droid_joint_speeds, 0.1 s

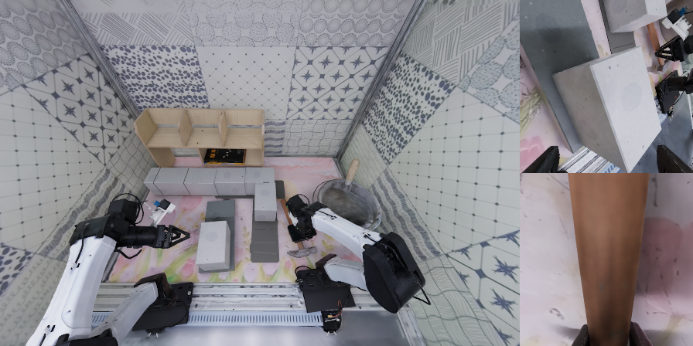R joints 21 70 35 -54 0 14, 157 -237 42, 0 1 -100, 16 -99 -1, 25. L joints 9 54 52 -82 46 23, 153 209 207, 17 -72 -67, -33 -69 65, 70. Camera -75 -44 804, 63 -6 -78, -10 -100 0

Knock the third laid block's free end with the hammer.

[-0.01, 0.12, -0.11, 0.21, -0.02, -0.01, 1.00, 0.00, 0.00, 0.00, 0.00, 0.00, 0.00, 0.21]
